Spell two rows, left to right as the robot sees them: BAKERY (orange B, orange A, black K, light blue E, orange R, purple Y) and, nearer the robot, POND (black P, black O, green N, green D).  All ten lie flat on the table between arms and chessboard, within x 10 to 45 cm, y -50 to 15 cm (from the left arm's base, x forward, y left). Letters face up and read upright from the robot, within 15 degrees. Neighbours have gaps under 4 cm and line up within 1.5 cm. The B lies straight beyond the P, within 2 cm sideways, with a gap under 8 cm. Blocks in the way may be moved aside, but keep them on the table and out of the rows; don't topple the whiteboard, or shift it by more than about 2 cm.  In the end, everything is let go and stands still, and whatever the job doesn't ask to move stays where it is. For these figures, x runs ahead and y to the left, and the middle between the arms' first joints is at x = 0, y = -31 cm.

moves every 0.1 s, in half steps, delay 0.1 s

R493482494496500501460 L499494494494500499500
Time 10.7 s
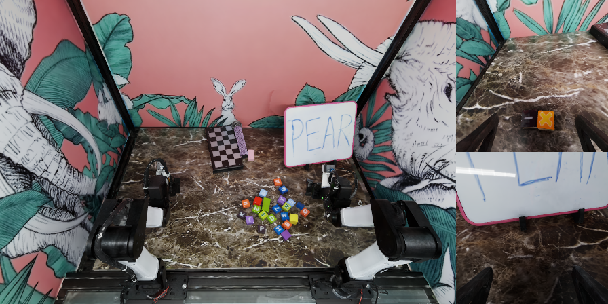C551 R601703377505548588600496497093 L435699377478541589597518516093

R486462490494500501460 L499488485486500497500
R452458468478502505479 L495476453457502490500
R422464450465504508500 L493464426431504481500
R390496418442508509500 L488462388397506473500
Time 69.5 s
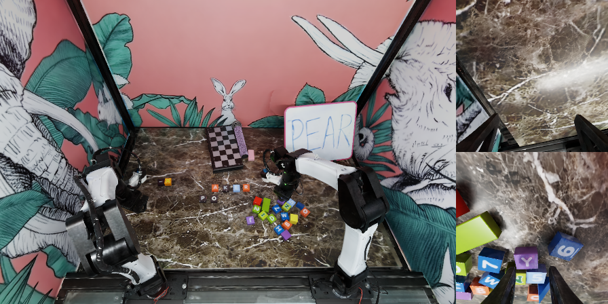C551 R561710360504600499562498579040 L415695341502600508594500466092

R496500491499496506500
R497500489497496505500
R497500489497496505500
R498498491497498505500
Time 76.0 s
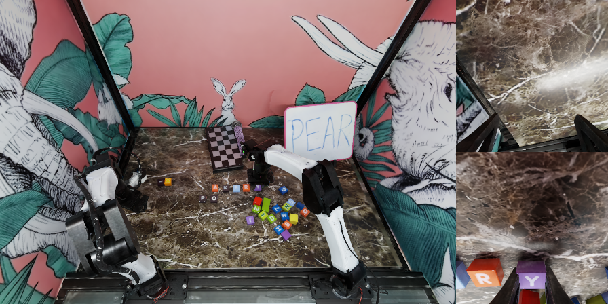C551 R536715374502600498600498501029 L415695341502600508594500466092

R496498499500500502511
R496494499500500502507
R497490497
R497472497
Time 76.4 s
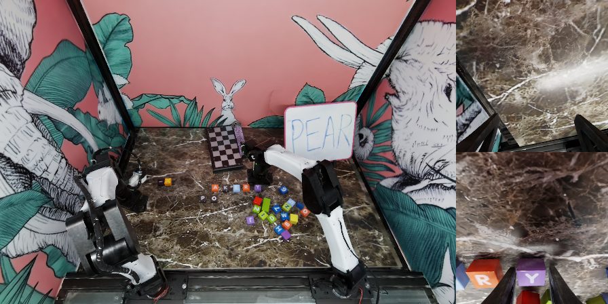C551 R536715374502600498600498501039 L415695341502600508594500466092

R497452497
R497426497
R498404500
R517402481501514502500
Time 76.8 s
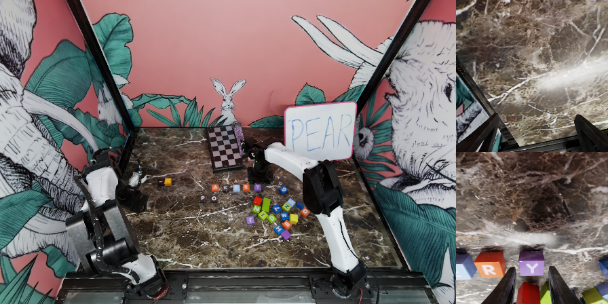C551 R536711375502600498600498501039 L415695341502600508594500466092

R536406463500526502500
R571428435498552501508
R596442420501572502508
R611476416503586503505
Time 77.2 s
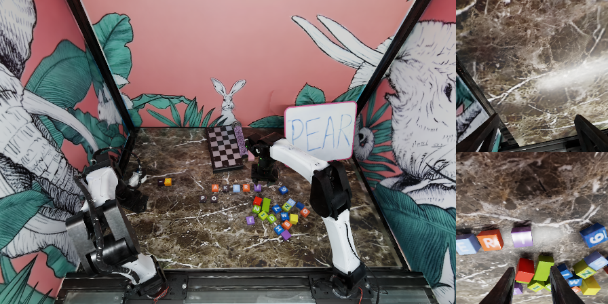C551 R542702367503600496599496488044 L415695341502600508594500466092

R608502428509594504500
R584522451513584505500
R564528466515574508500
R533524492518552509500
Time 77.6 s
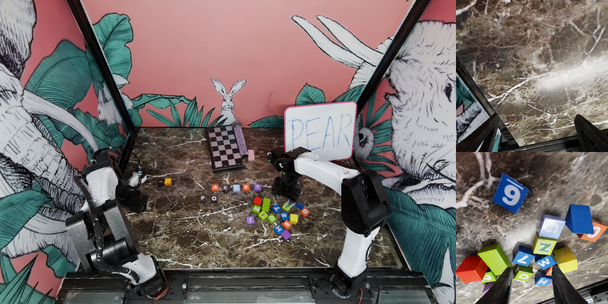C551 R560705351505599491585491448046 L415695341502600508594500466092

R517518506518534509500
R500506518517520508500
R497500520515512508500
R498492518511508507500
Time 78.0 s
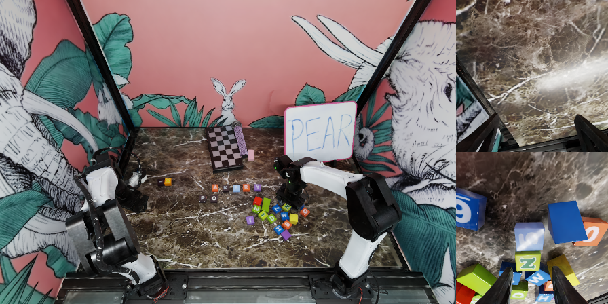C551 R564711349503600494575494435046 L415695341502600508594500466092

R500490510507504506500
R502486509507504504500
R503486505505504503500
R503486505505504503500
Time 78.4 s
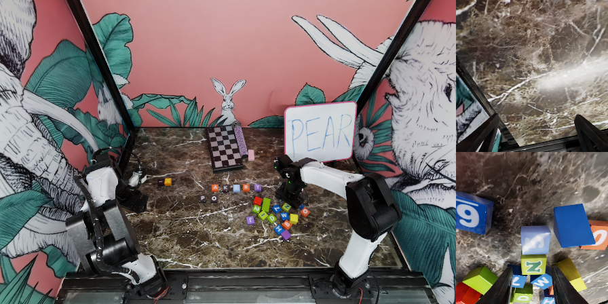C551 R563711350502600497574496433046 L415695341502600508594500466092

R503486503503502503500
R501486502
R501488502
R500492500
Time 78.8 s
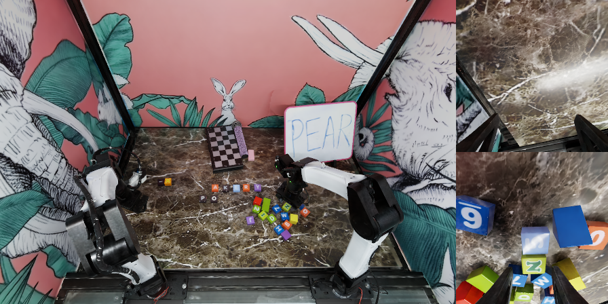C551 R564710351501600498574498432046 L415695341502600508594500466092

hold
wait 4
R505506497
R509510496
R509520496
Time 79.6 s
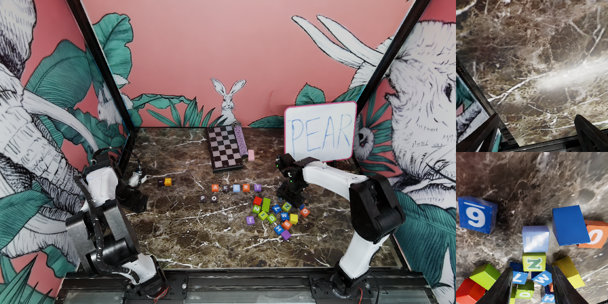C551 R564710351501600498573498432046 L415695341502600508594500466092

R504526501
R499532506
R496536509
R496530509
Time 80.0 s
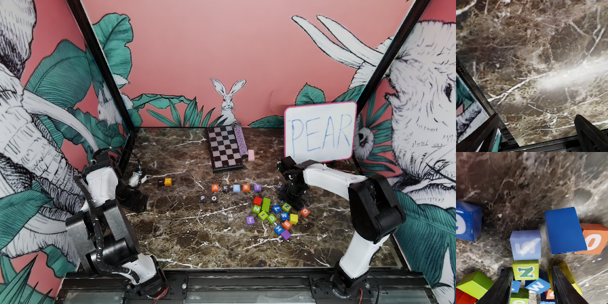C551 R566713349501600497573497431046 L415695341502600508594500466092

R496524509
R496520507
R499520504
R500520502
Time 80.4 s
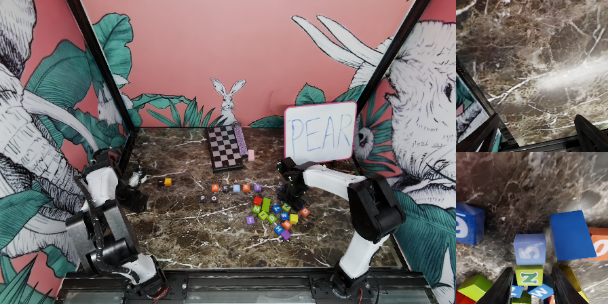C551 R565714350500600499573500431046 L415695341502600508594500466092

R500514500498498500474
R500504500498498500474
R500492502500500500484
R500488502500500500491
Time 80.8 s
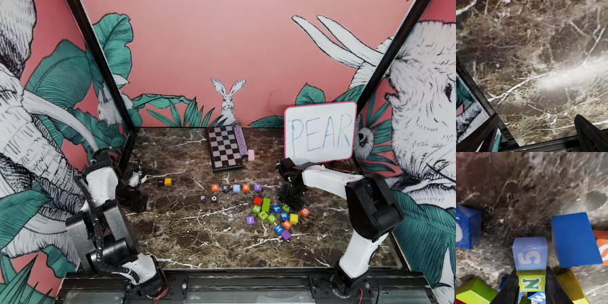C551 R565715350500600499573499432028 L415695341502600508594500466092

R500468502500500500491
R500450502500500500491
R499424504
R499404506
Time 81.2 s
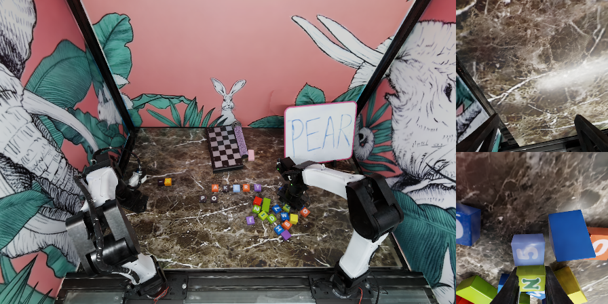C551 R565713350501600497573497432028 L415695341502600508594500466092

R498402501502496500490
R497408497500494500490
R477440492498472500490
R456462493498450500490
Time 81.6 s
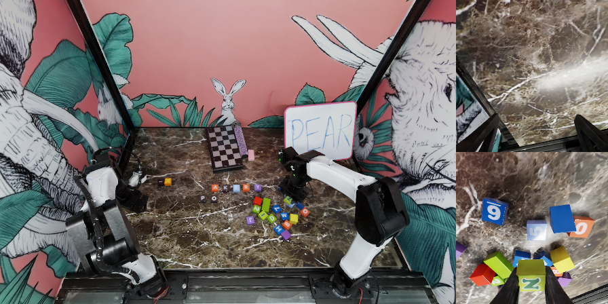C551 R564701353500600499574499433028 L415695341502600508594500466092

R426478498498420500490
R402488505498396500490
R390496510499382498490
R393498509499376498490
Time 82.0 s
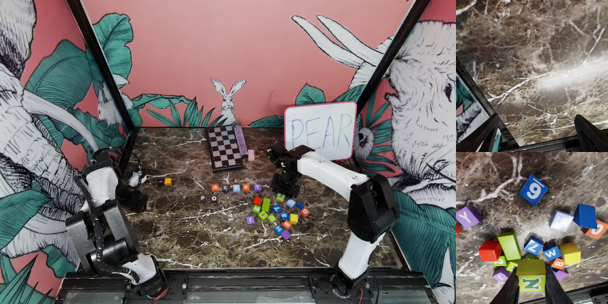C551 R551698354500600499596500472028 L415695341502600508594500466092

R393494509499374498490
R395494509500374498490
R395494509499372498490
R398496506499370498490
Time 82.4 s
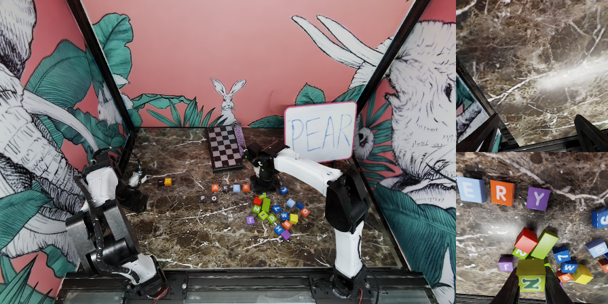C551 R535698357500600499597500525028 L415695341502600508594500466092

R398502506499370496490
R399510502499370496490
R399528500497372495490
R403544499498372493490
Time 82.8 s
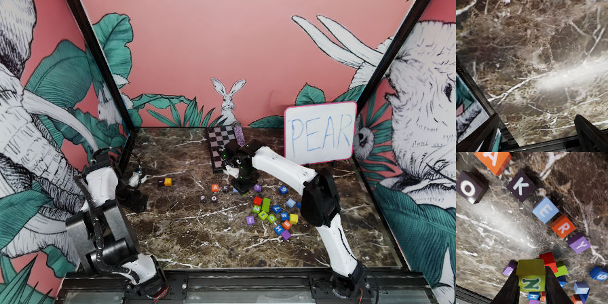C551 R517699360499600501563500577028 L415695341502600508594500466092

R421554495499388494490
R436556491499402496490
R464548489498430493490
R475540494497454495490
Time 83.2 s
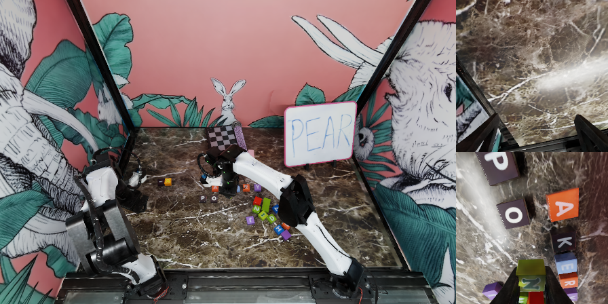C551 R503708361500600500516500599028 L415695341502600508594500466092

R487530493497474495490
R494524490499484496490
R495514488499490498490
R494510490500492498490
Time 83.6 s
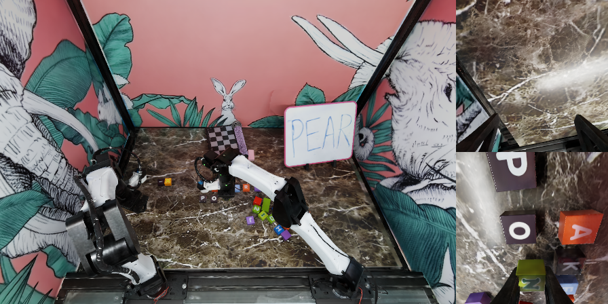C551 R502713361502600499503501600028 L415695341502600508594500466092

R492502492
R489500493
R489496493
R489494493
